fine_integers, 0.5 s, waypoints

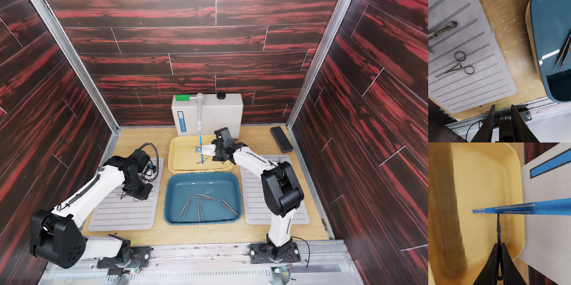R 443 -61 140, 58 39 -72, 80 -8 60, 7. L 208 241 131, -1 0 -100, -40 -92 0, 24. Camera -125 -57 894, 63 -1 -77, -3 -100 0
44299,-6095,13969,19005,20129,10942,686,20829,24117,13059,-30752,6363,229,2369

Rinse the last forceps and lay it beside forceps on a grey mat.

42841,-8150,13567,19518,20438,10653,0,20812,24066,13064,-30806,6411,251,2406
